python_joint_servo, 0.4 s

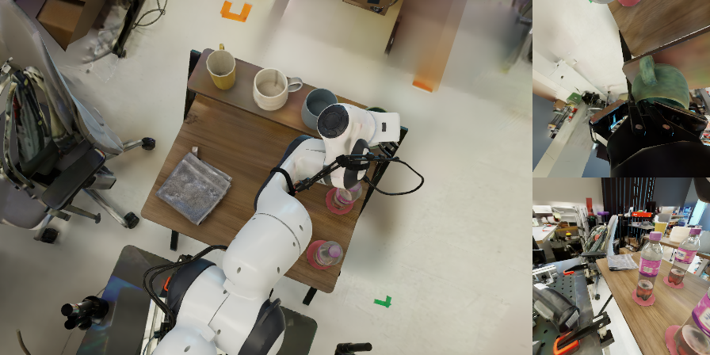R joints -6 62 -12 -58 -22 148 34, 867 -238 207, 40 -44 -81, 49 84 -22, 10. Camera 391 -90 1264, 22 10 -97, 40 -91 0
arm.servo_j([-0.097, 1.087, -0.203, -1.010, -0.389, 2.575, 0.596])
arm.gripper.move(0.010)

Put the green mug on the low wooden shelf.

arm.servo_j([-0.095, 1.092, -0.204, -1.014, -0.389, 2.576, 0.600])
arm.gripper.move(0.004)
